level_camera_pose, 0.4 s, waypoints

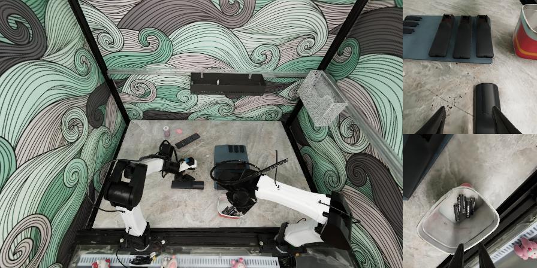R 169 773 244, 3 100 1, 64 -1 -77, 18. L -32 831 422, 83 56 1, 2 0 -100, 53. Camera 901, 1 77 64, 100 -2 0
R542693311503600501564499423018 L492708356583556501502500400053

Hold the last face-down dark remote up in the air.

L486708349587549497497500400052
